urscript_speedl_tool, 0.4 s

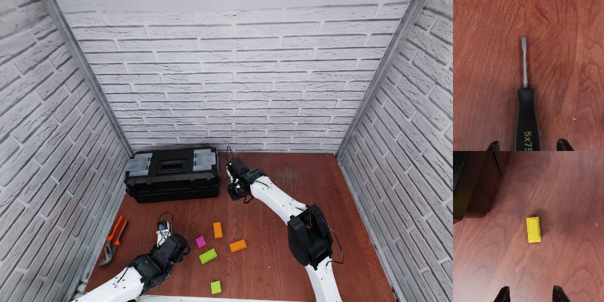R 23 796 510, -17 90 40, 91 -1 41, 32. L -239 828 299, -15 73 66, 97 0 22, 41. Camera 891, -2 72 69, 100 3 0

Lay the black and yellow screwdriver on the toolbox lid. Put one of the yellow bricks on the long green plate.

speedl(in_tool([0.019, 0.004, 0.070, 0.05, 0.02, -0.09]), a=5) # right
rq_move(165) # right
speedl(in_tool([0.000, 0.001, -0.001, -0.01, -0.01, -0.01]), a=5) # left
rq_move(139) # left
